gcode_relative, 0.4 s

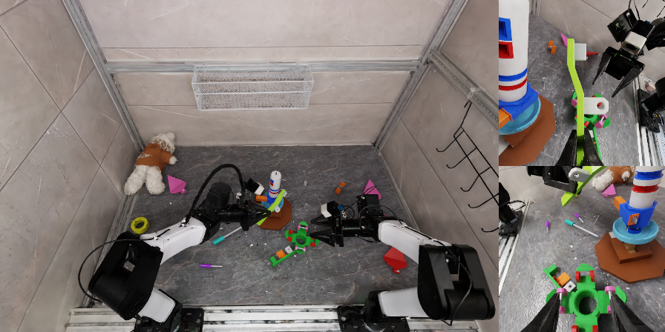R 250 -155 122, 17 91 -37, 96 -24 -15, 50. L 282 8 174, 19 -92 -34, -86 -32 39, 5. Camera -122 67 897, 64 -1 -77, -1 -100 0

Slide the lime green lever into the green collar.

T1 G91 G1 X-5.5 Y-24.4 Z-30.4 A-6.7 B-4.7 C-0.8 S50.6
T2 G91 G1 X-3.1 Y-5.4 Z-38.8 A11.3 B-1.1 C0.6 S0.0
